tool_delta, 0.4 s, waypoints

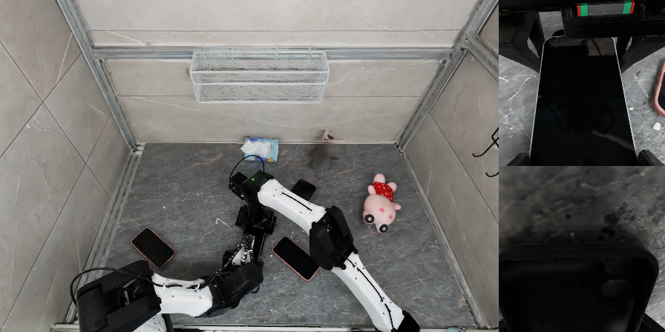R 20 885 440, 0 100 -9, 96 -2 -28, 74. L -10 853 339, 23 57 79, 96 1 -29, 71. Camera 899, 0 77 63, 100 0 0

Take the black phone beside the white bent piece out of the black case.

R499500498501500501483 L482499459501506500486
